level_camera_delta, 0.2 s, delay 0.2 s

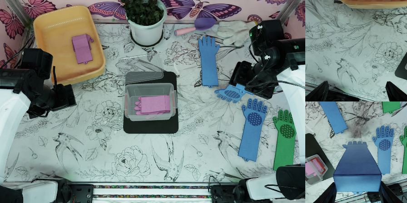R 283 624 302, 4 98 18, 91 4 -40, 66. L -299 690 265, -5 99 15, 94 0 34, 91. Camera 864, 1 93 38, 100 -1 0

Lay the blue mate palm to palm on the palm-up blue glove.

R552493522503494497485 L500500500500500500501
